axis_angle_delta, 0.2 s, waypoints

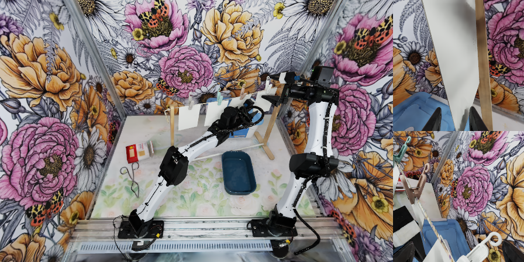R 446 -258 464, 48 86 -14, 77 -35 53, 91. L 460 -238 315, 56 -83 5, -82 -56 -14, 31. Camera -156 55 882, 65 -1 -76, -1 -100 0

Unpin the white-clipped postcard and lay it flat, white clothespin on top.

right position: 0.2 0.0 -0.3; rotation: -0.26 0.79 -0.56 0.6; gripper: 9.1
left position: -0.2 -0.2 -0.1; rotation: -0.12 0.99 -0.09 0.5; gripper: 3.0
